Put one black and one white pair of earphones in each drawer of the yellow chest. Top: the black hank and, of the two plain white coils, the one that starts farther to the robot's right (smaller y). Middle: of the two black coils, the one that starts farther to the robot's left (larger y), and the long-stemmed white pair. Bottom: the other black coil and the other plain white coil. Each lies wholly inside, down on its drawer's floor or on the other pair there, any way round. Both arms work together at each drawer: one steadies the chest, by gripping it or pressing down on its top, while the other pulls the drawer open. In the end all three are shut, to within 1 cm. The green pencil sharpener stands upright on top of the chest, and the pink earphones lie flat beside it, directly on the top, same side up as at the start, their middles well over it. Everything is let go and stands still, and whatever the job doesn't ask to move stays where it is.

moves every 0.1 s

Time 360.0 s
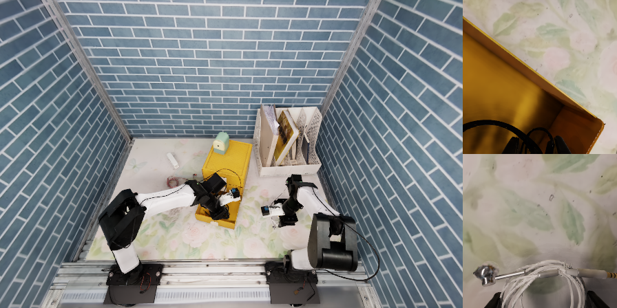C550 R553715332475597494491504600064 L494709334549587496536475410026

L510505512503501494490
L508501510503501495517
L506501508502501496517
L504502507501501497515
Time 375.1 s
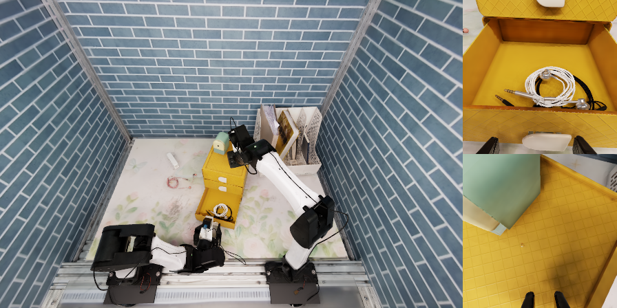C550 R504663377481581556596502529017 L479715327518537591598499481058

R501510497 L516506532500505501500
R500510498 L519503536500506501500
R499508500 L518502529500506500500
R499506501 L520500530501506500500
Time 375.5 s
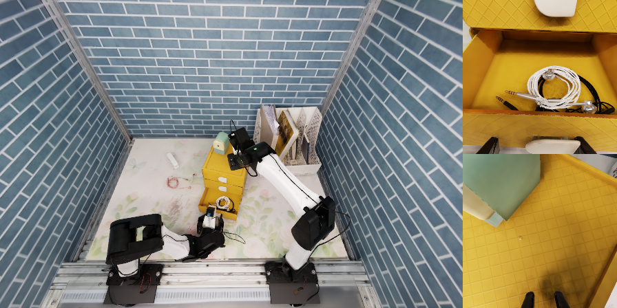C550 R504665376481581555596502529017 L481716338518538591598500480058

R499506501 L520500533501505500500
R500507500 L521499535501505499500
R500508499 L521498538501505499500
R500509499 L521499539501505499500
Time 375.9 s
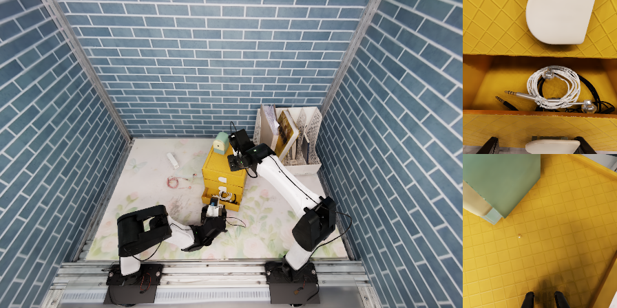C550 R504667376481581555596502529017 L484716350518538591598501480058

R500507499 L519499528502505499500
R500509499499500500500 L517499521502505499500
R501511498 L516499515501505499500
R501517495497500500500 L515500517501504499500
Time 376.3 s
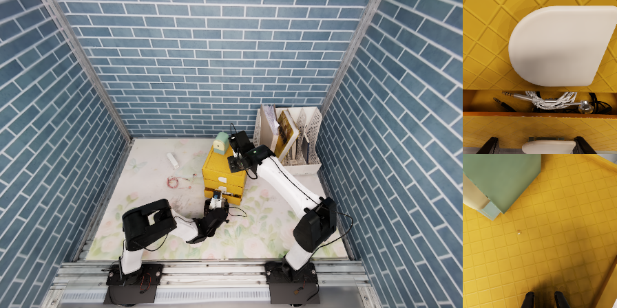C550 R504668375481581555596502529017 L487715357519538591598501479058

R502523493495500499500 L514500519501504498500
R502523493495500499500 L511502513501504499500
R502522493494500498500 L510502507501503499500
R500508498496500499500 L505502489
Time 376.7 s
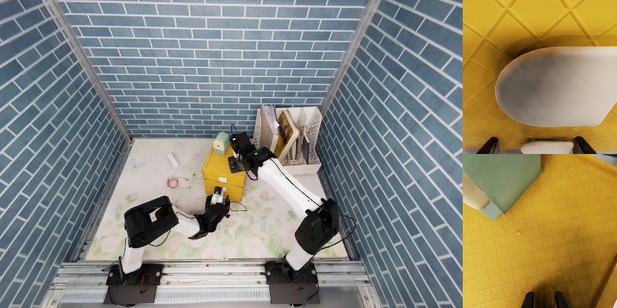C550 R504668375480580557596503529017 L488715361520538590598500478058

R499494503499500499500 L501503474500502499500
R498491504 L499503473
R500484503501501500509 L486495477496499499512
R504485497500501499509 L473487488493496499512
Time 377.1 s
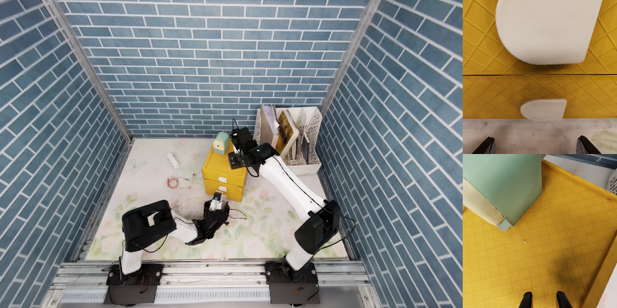C550 R504661376479578559595504529022 L485716354520541589597502477066

R506487494499501498506 L466486491492494500507
R513487485501501499518 L460492497490494501509
R520488478503502499518 L457502499488495503508
R526489470505502500509 L454506499486496504500
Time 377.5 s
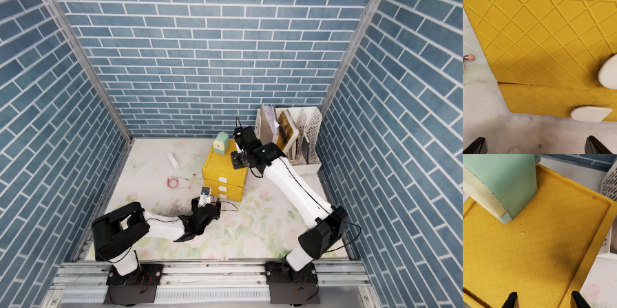C550 R508655371479576561596503529042 L472710354513547587599499486077

R527490468506502500509 L457505502486497503508
R526493470507502501509 L460505505487498503508
R524495474507502501505 L461507507486499503505
R523496476508502501500 L462509508486500503500
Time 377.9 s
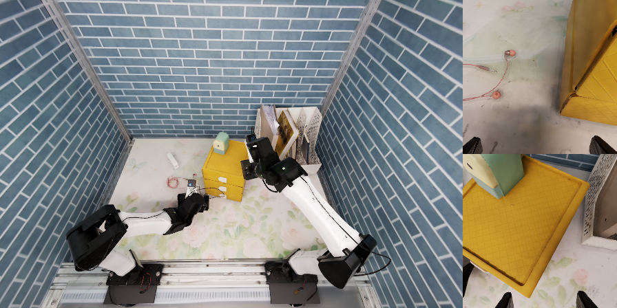C550 R517651359478571567596503528050 L457708359505556582600499494085

R522495477509502502500 L465509510487501503500
R522495477509502502500 L468508512487502503500
R520496479508501502500 L470507515488502502500
R518497481507501501500 L473502520489502501500
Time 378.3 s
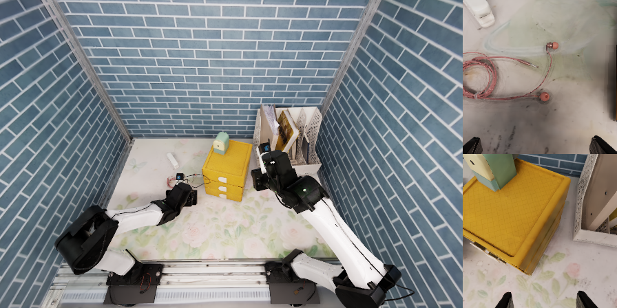C550 R524647350476564573596505527050 L442711363498567574600501501085

R517500483506501500500 L476498523491502500500
R511503491504501499500 L477499524492503500500
R505506498 L479503522491503500500
R500509504 L481508519491503500500
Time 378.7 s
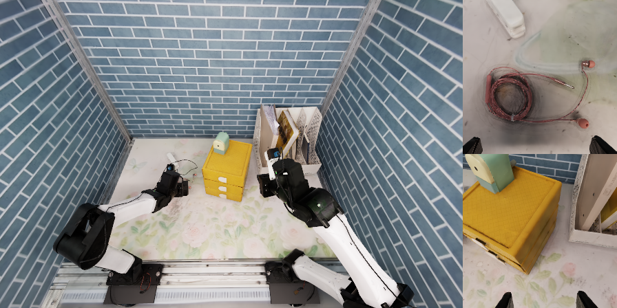C550 R528644345476559577596505526050 L431709371495572569600501506085

R498511506499500497500 L487508516492504500500
R498511506499500497500 L496506510495505500500
R498507505 L498506509495504499500
R498503504 L499505510495503499500
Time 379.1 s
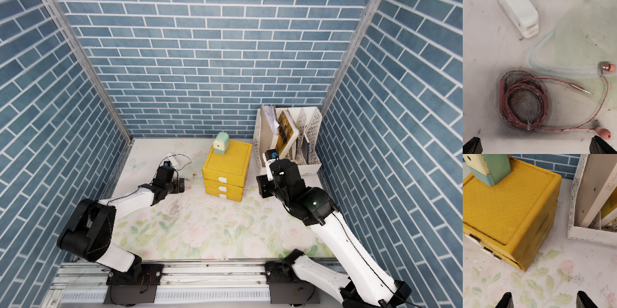C550 R528647346477562575596503526050 L427710374495576565600501506085

R499499503 L496505512496501499500
R499499502 L497504511496501499500
L498505509496502499500
L499505509497502499500
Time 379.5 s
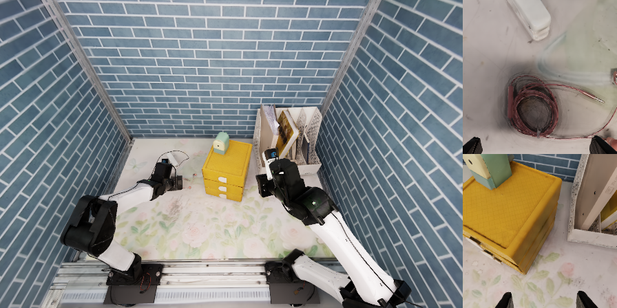C550 R528647347477560576596503526050 L423710377493578562600501509085

L499505509497502499500
L499505509497502499500
L501504508498502499500
L503503507
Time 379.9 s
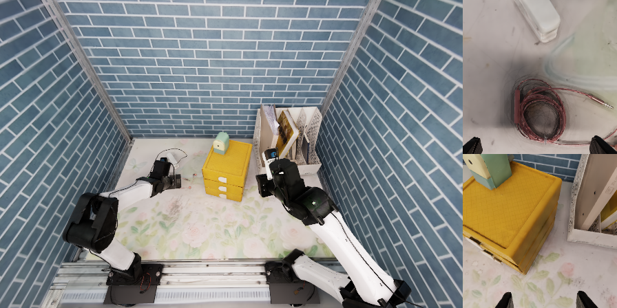C550 R528647347477560576596503526050 L421711378493580560599501511085

L505503505499503499500
L505503505499503499500
L505502505
L505502506
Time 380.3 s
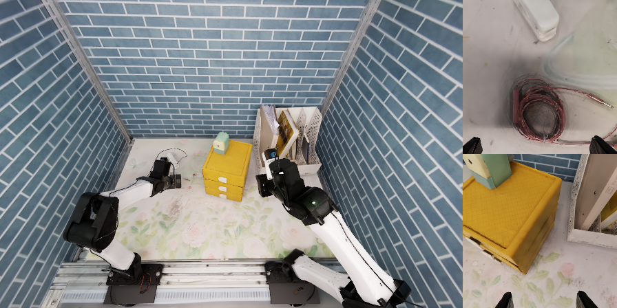C550 R528647347477561576596503526050 L422711378493581559600501510085

L504502504
L503501503
L502499502
L501499502
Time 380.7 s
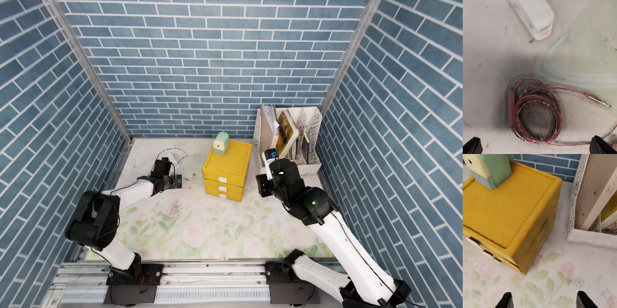C550 R528647347477561576596503526050 L423712378495581558600501508085

L501499502
L500499502
L500499502
L500499502
hold
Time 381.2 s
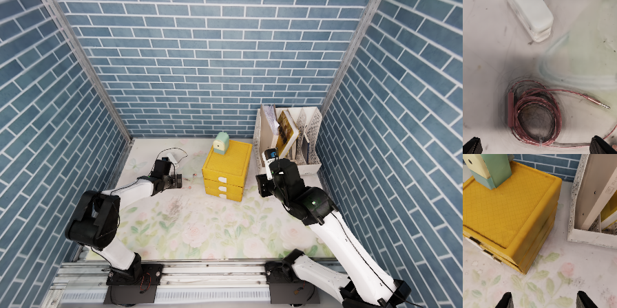C550 R528647347477561576596503526050 L423712379495581559600500508085

hold
hold
hold
L499504505
L497508509
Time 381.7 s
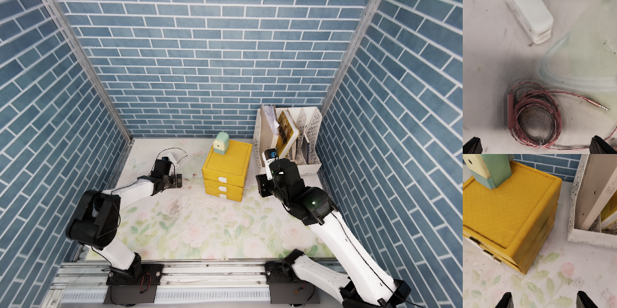C550 R528647347477561576596503526050 L423712379495581559600500508085

L497512513
L497513514501501500500
L498515513501501500500
L499516512500502500500
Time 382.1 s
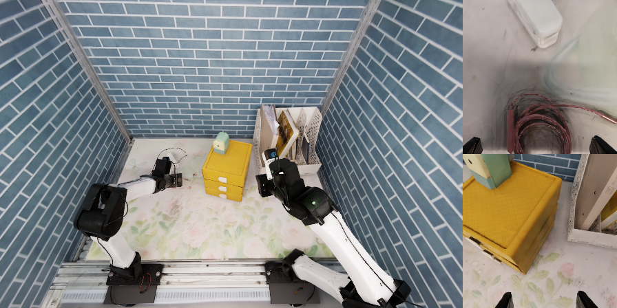C550 R528647347477561576596503526050 L421717383494581558600501508085

L500516509
L501514506
L502511502
L502511499
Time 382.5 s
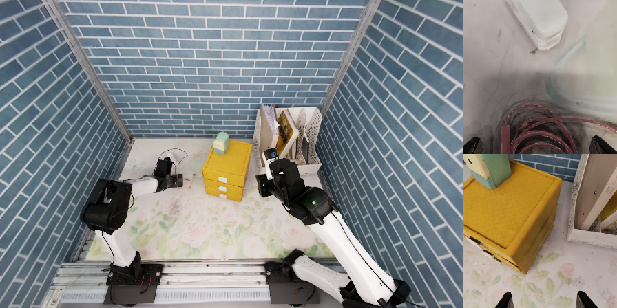C550 R528647347477561576596503526050 L421722386495581558600501508085

L501511496
L501513492
L500514489
L501513489
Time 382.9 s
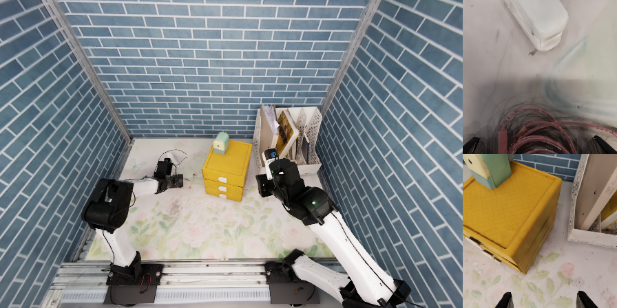C550 R528647347477561576596503526050 L421723386495580560600501508085

L501512490498500500460
L501510491498500500460
L501510492497500500460
L501509491497500500460
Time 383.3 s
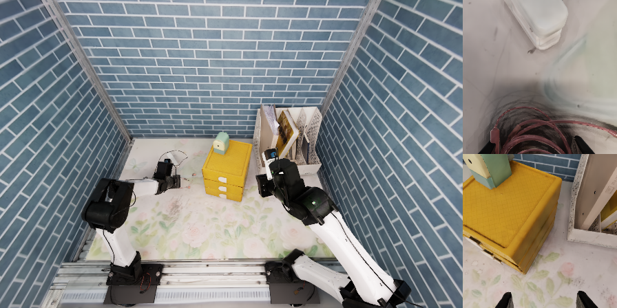C550 R528647347477561576596503526050 L421724386495580560600500507055

L501509491497500500460
L501509491497500500460
L501499491497500500490
L501489491497500500490
L501474491497500501490
